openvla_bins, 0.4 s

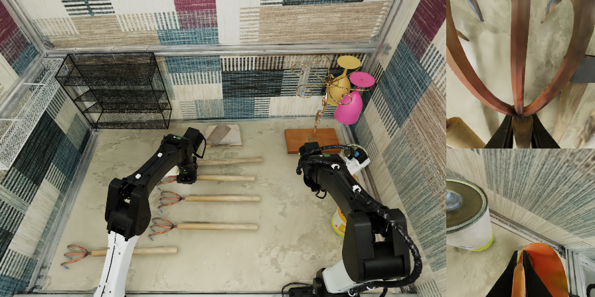R 407 118 815, 86 21 46, 30 51 -81, 9. L -128 116 1011, 1 52 86, -1 -86 52, 20. Camera 906, -5 -60 -80

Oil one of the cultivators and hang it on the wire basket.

131 128 112 152 109 122 0 124 110 91 132 129 139 0
